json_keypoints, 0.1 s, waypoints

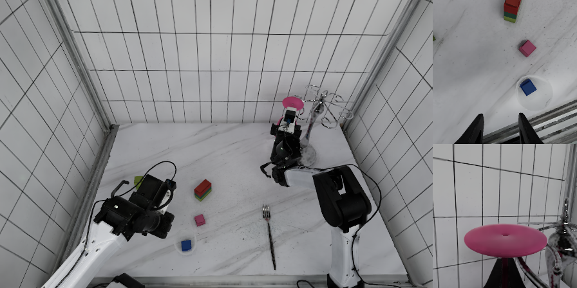R 556 -217 270, 90 -32 30, -34 -94 2, 8. L 186 213 171, 34 -14 -93, -39 -92 -1, 36. Camera -130 60 897, 65 -1 -76, 0 -100 1
{"right": {"points": [447.9, -178.3, 234.1, 560.3, -203.7, 270.1, 550.9, -229.7, 270.6]}, "left": {"points": [144.9, 229.6, 282.7, 174.9, 187.6, 170.8, 196.5, 239.2, 171.2]}}

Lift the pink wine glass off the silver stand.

{"right": {"points": [417.8, -150.0, 242.4, 529.0, -179.9, 277.9, 521.8, -199.2, 278.2]}, "left": {"points": [144.7, 228.5, 282.8, 174.3, 186.6, 170.7, 195.8, 238.8, 171.1]}}
